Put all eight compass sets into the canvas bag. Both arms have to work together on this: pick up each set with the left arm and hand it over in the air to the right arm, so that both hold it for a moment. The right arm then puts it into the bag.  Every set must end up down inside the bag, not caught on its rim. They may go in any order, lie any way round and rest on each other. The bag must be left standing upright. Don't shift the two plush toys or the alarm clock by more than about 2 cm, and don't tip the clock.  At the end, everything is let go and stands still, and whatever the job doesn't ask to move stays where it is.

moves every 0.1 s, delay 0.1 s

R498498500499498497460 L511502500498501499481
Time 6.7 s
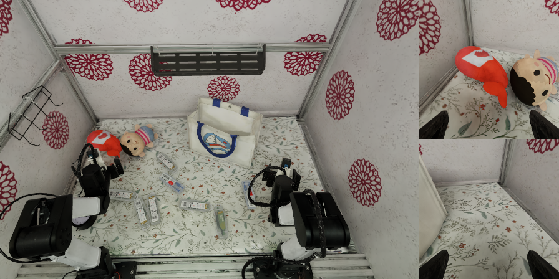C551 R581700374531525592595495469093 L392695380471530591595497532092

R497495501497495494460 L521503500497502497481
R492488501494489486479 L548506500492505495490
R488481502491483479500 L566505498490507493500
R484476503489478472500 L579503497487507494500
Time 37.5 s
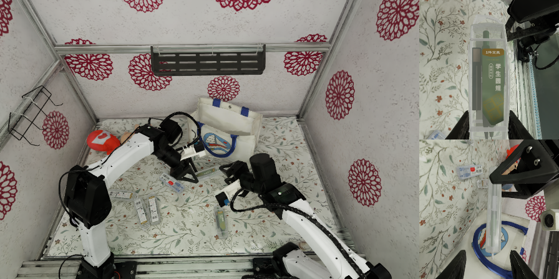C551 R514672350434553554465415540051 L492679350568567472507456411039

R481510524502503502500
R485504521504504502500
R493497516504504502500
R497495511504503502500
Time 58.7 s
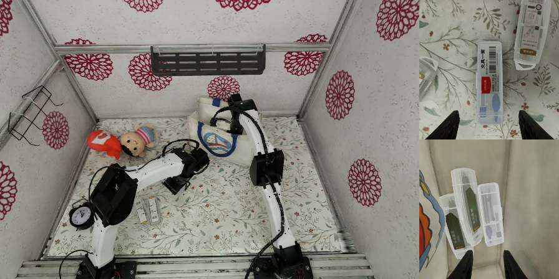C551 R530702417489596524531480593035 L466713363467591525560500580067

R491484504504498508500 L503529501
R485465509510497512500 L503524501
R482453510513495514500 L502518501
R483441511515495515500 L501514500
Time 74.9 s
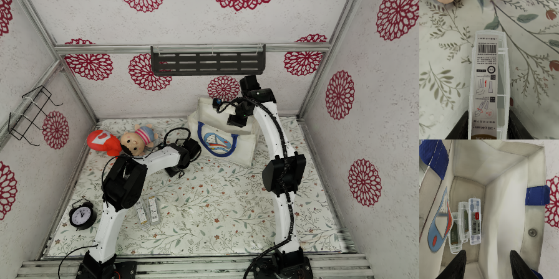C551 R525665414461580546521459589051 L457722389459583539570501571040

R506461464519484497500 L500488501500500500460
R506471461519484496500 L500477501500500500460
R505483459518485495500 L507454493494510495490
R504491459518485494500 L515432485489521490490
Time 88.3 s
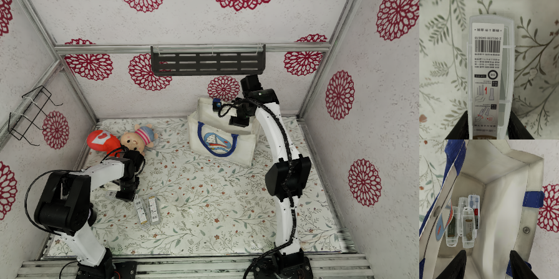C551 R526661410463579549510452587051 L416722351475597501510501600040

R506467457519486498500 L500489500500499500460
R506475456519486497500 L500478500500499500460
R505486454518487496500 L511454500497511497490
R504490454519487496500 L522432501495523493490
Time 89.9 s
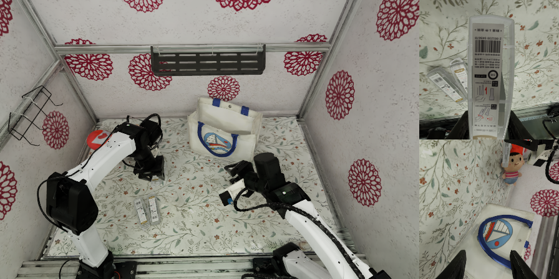C551 R519670349438555556465417543051 L456688353519598489598481500040

R495495500503498503500 L555482494508556470490
R495497500502498503500 L555482494509555468490
R496497499502498502500 L555482493512554467490
R496498499501498502500 L556481494513553465490
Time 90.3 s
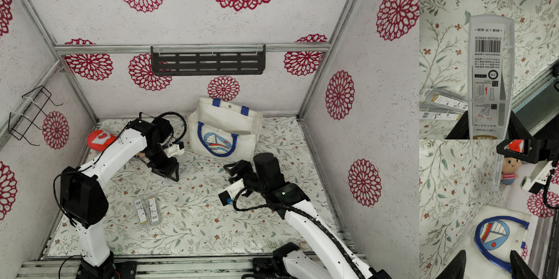C551 R519669350437553557465416541051 L471685353534592480576461449040

R497499499 L554481495514549465490
R497500499 L551481495515546465490
L540482495512535471490
L531483496510527475490
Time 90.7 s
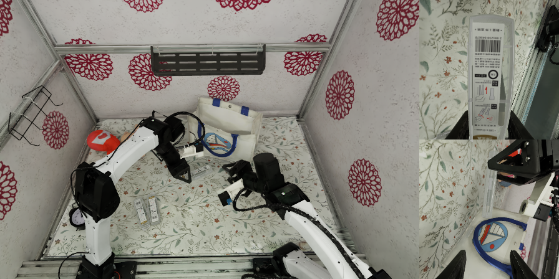C551 R518669350436552556466415540051 L485684352546584471532454417040

L522484498506516482490
L515485498503509486490
L512487498501505490490
L511488498500503491490
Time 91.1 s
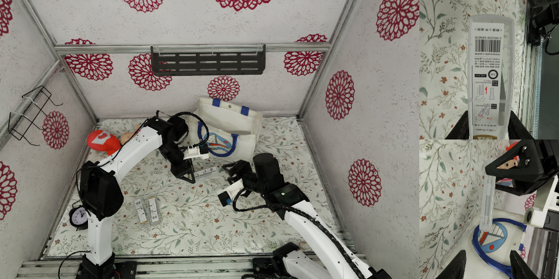C551 R518669349435552556466415540051 L489682352550581469513457411040

L510488499500502492490
L510488499500502492490
L509490499500501493490
L506493499499501495490
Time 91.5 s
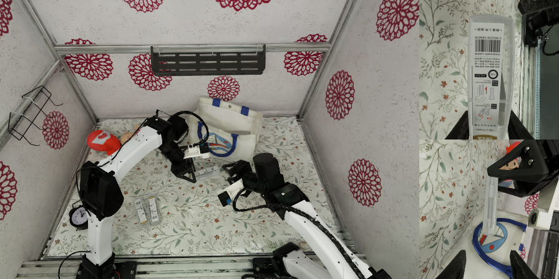C551 R518669349435552556466415540051 L490681351553579468509457410040

L504496499
L502498500
hold
hold
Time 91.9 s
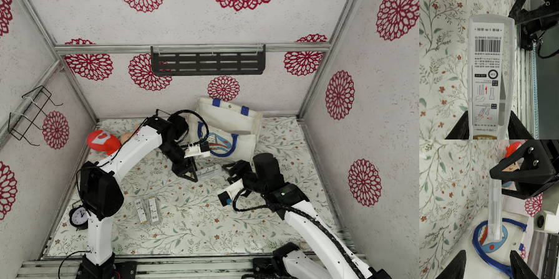C551 R518669349435552556466415540051 L492679351555577467507456410040

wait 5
R492504505
R484508510501501498500
R477514518
R476518526502503499500
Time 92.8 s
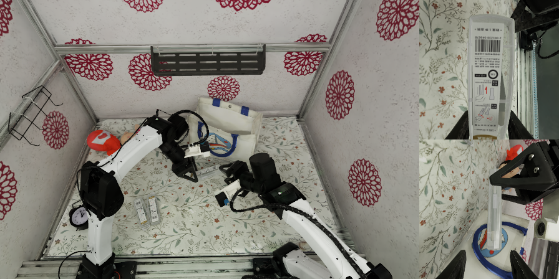C551 R514671350434553554465415540051 L492679351555576467507456410040

R482514527503504500500
R487509523503504501500
R493500516504503501500
R497496511504502501500
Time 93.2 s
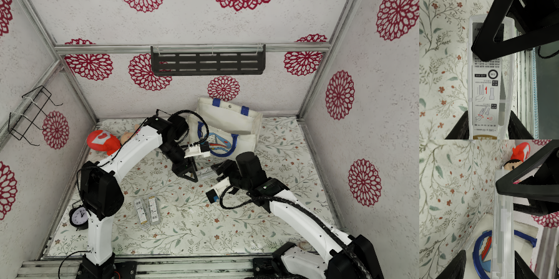C551 R508677355436555554464416541051 L492679351555576467507456410040

R499496508503502500460
R499498506502502500460
R500499506502502500479
R501503504500501498493
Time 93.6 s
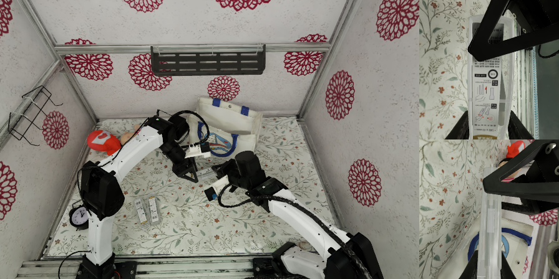C551 R507675356435552556466415539019 L492680351555577467507456410040

R501502503500501498493
R500502503500501499493
R501502502
R501502501
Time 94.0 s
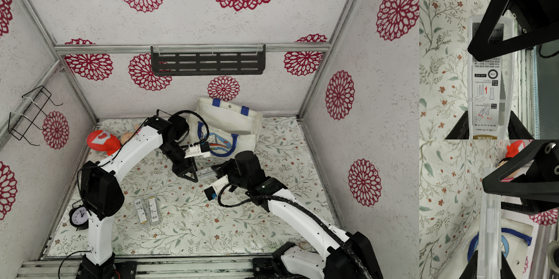C551 R507675357435551556466415539019 L492680351555577467507457410040

R501502501 L500498499
R501502501 L500498499
R501502501 L500498499500499500528
R502502500 L500498498500499500528
R502502500 L500498498500500500525
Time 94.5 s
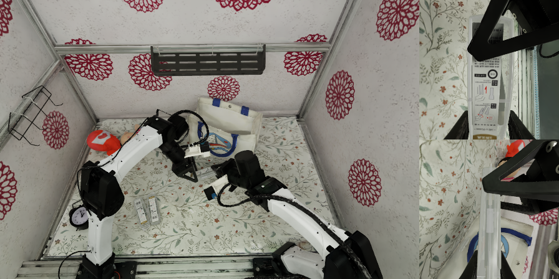C551 R507676357437553556465415540019 L491680352555577467508457410053

R499495499 L500499498
R497491499502498503490 L500499498
R497491499502498503490 L500499498
R497491499502498503490 L500499498
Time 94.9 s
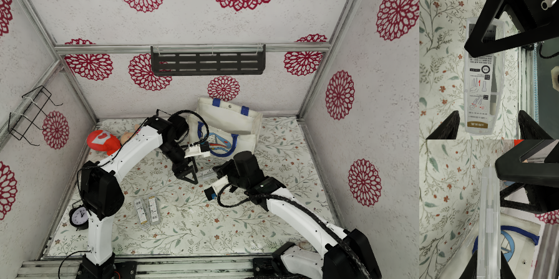C551 R508678358439555557464417542019 L492680352555577467508456410066

R497491499502498503490 L497492506503501499500
R497492499502498503490 L494486513506501497500
R499486507500501503490 L468480506500494500500
R502481515497503504490 L444482495493486504500
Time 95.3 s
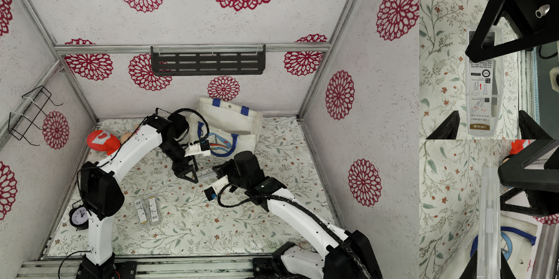C551 R507677357437554556464416541019 L492677352556577469507459409066

R506464533492509508490 L427484478492475515500
R512455549485514511490 L427483465495468524500
R516454559479518513490 L442495462498463532500
R518459560475519514490 L453510467497459537500
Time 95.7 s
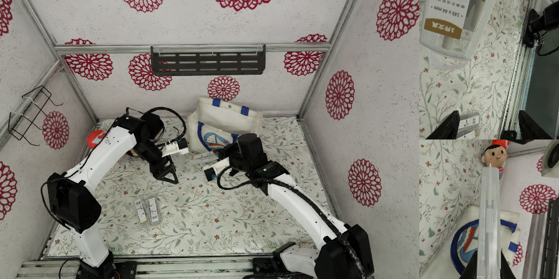C551 R509661370438549561476414545019 L472671345553582478533456416066

R519474558471518514490 L462530475497453538500
R520487556468518513490 L466542482498448538500
R521506554466518512490 L470547485505444535500
R522519553466518510490 L472545488512442531500
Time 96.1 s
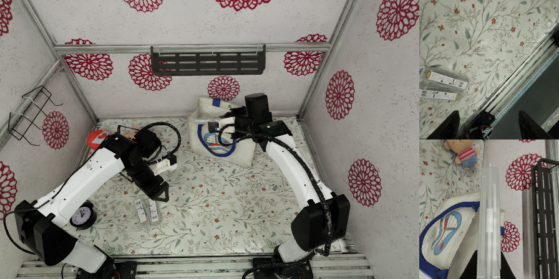C551 R515643394442550564499421561019 L462677330527596488574471439066

R521539549465518507490 L477547491519441525500
R521553546465519504490 L480548494525440520500
R518572537465518499490 L484549497530442514500
R517584529465517495490 L487548499534444508500
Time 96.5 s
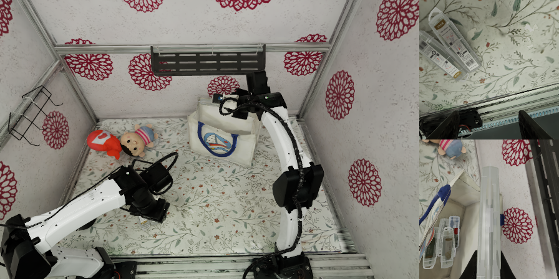C551 R520648414448561560516438577019 L456693319501600505598500479066

R516589516468516491490 L490539504534452502500
R516588506471514488490 L493530508532459497500
R516581494473512486490 L497515515526470496500
R515570492477511485490 L498505516520479496500
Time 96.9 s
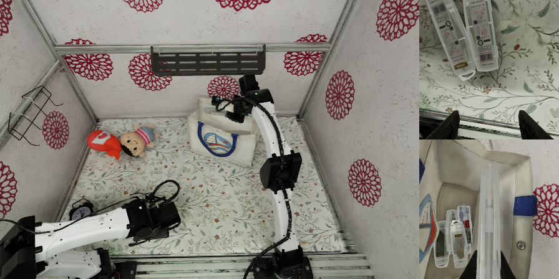C551 R523670422459578548523458588019 L453707313488596526598507518066

R515566487479509484490 L498499517515487498500
R515566483479508483490 L495499513511492501500
R517562481480507483490 L493499511508495503500
R520560482481507483490 L493499510507497503500
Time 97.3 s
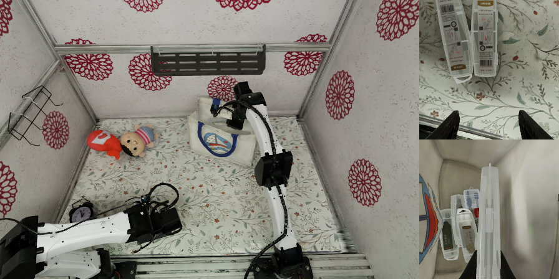C551 R526684421473588539524467591019 L454708314490594533595500531066

R520551483483506485490 L492499509506498504500
R518542484486505487490 L492499509506498504500
R513532486488503490490 L492500508505498504500
R509524488491502493490 L494500506504499503500
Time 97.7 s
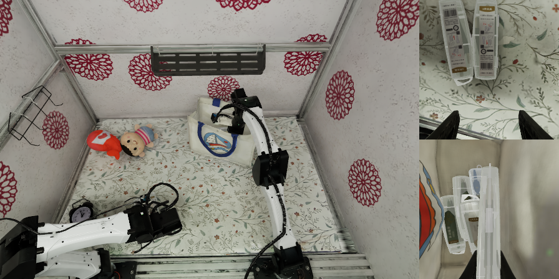C551 R530694419484594531525474593019 L453708316488593536595499532066

R506521489492502494490 L496500504503499502500
R505520489492502495490 L498500502
R504515491493501496490
R504514491494501496490
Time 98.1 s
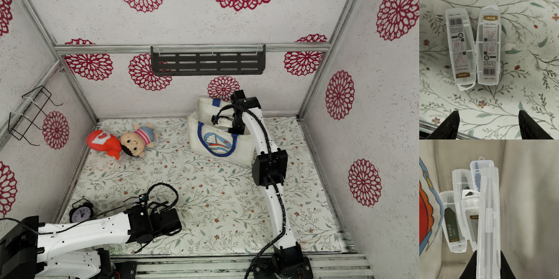C551 R531697418486595529525475594019 L452708317486591539594500533066

R503514492494501497490
R503515491494501497490
R502507494496501498490
R502507494497500499490
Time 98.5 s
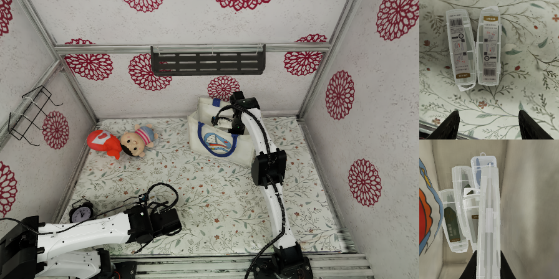C551 R531698418488596527525477594019 L452708317486591539594500533066

R502506495497500499490
R502505496
R503500494497500499490
R503501495
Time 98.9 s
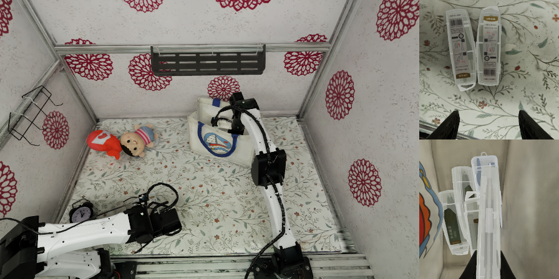C551 R531699418488596526526478594019 L452708317486591539594500533066

R502502498
R500503502
R500502504
R500502504
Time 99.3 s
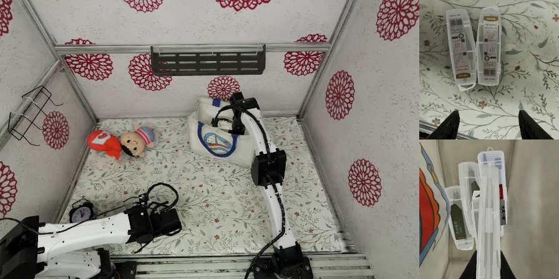C551 R532699416489597523526480594019 L452708317486591539594500533066

R500502504
R500502504
R500502504
R500501503
R500501502
hold
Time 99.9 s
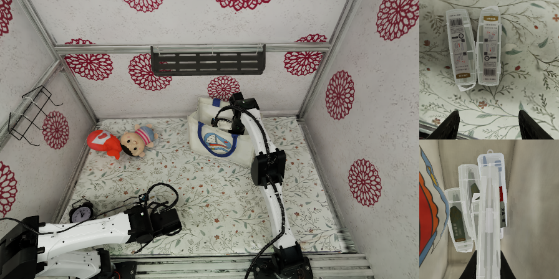C551 R531700416488596524525480595019 L452708317486591539594500533066

hold
hold
R501499499
R501498498
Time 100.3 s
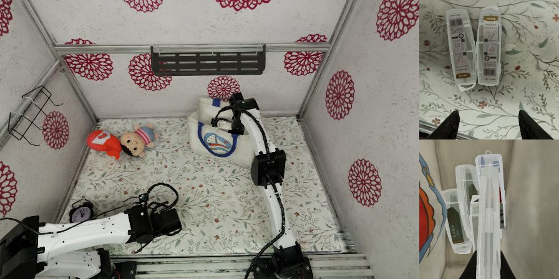C551 R531700417488596525525479594019 L452708317486591539594500533066

R501498498
R501498498
R501498498500500499518 L499507501
R501498498500500499518 L499513502499501500500
R501498498500500500513 L499523503
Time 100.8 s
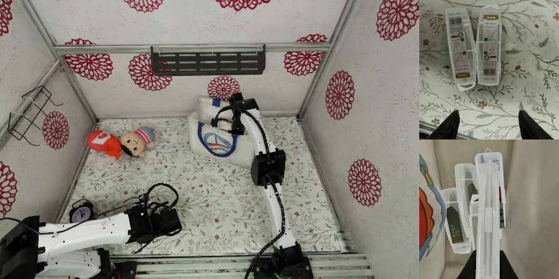C551 R532701417490597524525480595029 L452709317486591539594500533066

R498491502 L501527504
R492481506506499506500 L503526504
R487471509509498509500 L505521504501502498500
R482457512512497514500 L507515505502502497500
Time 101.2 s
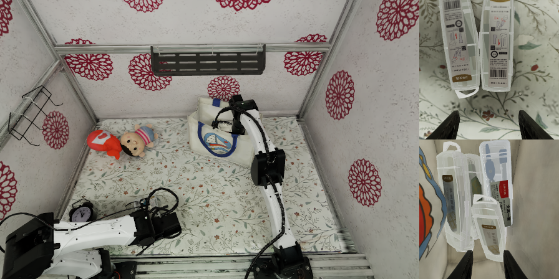C551 R532703416492597522525481595035 L450718316484591537594503533066

R479443514516496517500 L507511504502502497500
R477433513518494518500 L506507505
R477427512520492518500 L504504506
R480426508520491516500 L501502510
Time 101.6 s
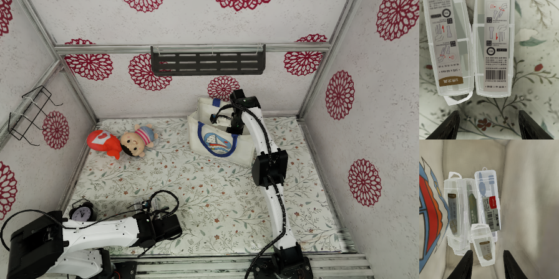C551 R527693418480593530525475594035 L451722317486591538595501532066

R483426506521489515500 L498500514
R485423496522487513500 L496500518
R486420488523485512500 L496499520
R486421472525482509500 L496499521
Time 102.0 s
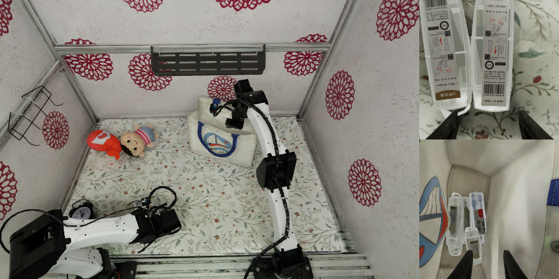C551 R524675417467585541520464591035 L450722321486591538594500534066

R485422463527479508500 L496499522500503501500
R486438451526478504516 L498499518500503500500
R484450448527477503516 L501498515501504500500
R485471444525478500509 L504497510501504500500
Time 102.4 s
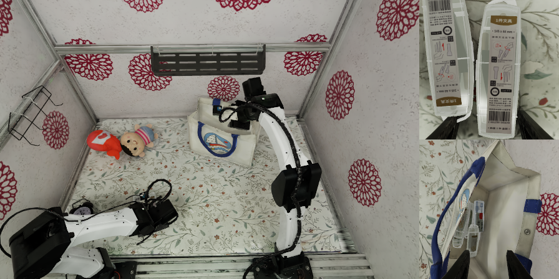C551 R524658401457576549507449586047 L447723326485592537594502535066

R482484441525477499500 L504497507501503500500
R482496440526477498500 L504497506
R483502439527477498500 L504497505
R485508438529477498500 L504497505
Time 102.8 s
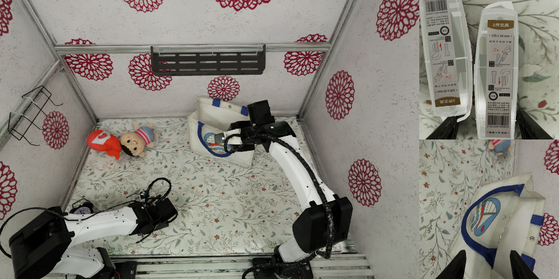C551 R522660378450570551488436576051 L447723326485592537594502533066

R485511437530477499500 L504497505
R486511446529479500500 L504498505
R487508456527481500500 L503498504
R488498477522486502500 L503498503
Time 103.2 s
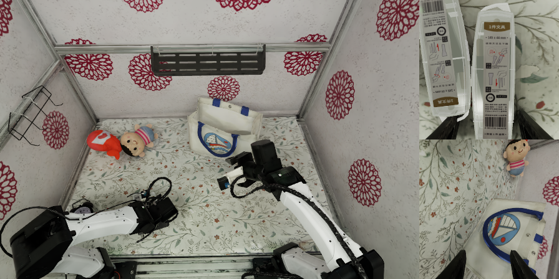C551 R521670354442562553470423557051 L447723327485591538595502532066

R490493490516490502500 L502498502
R491488500511494503500 L501498501
R491489502508495503500
R492490501506496503500
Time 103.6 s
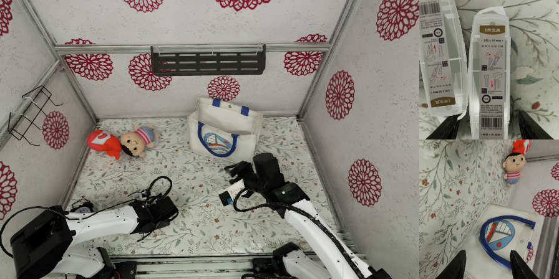C551 R520671349439556555465418545051 L448722328486591538595502532066

R493491501505497503500
R493492500505497504500
R494492500504497504500
R495493500504498503500
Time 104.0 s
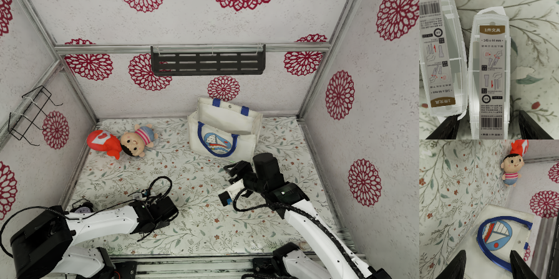C551 R519671350438555556465417543051 L448722328486591538595502532066

R496494500503498502500
R497496500
hold
hold
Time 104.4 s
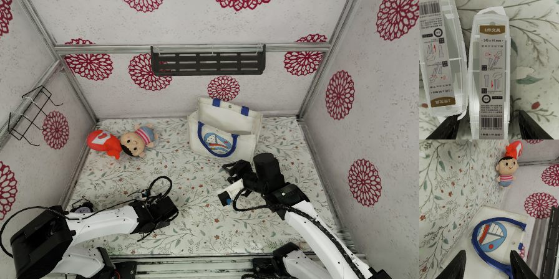C551 R518669350435551556466414539051 L448722328486591538595502532066

hold
hold
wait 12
L500500500500500500460
L500500500500500500460
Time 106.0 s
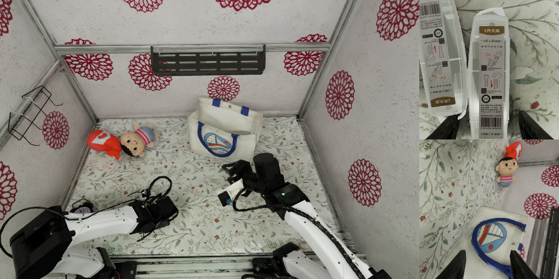C551 R518669349435551556466414539051 L448722328486591538595501532058

L500500500500500500460
L500500500500500500462
L500500500500500500462
L500500500500500500462
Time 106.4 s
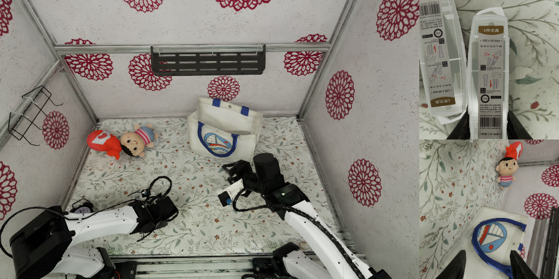C551 R518669349435552556466415539051 L448722328486591538595501532038

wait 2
L500490500
L500480501
L512456506494510497490
L523437511488519495490
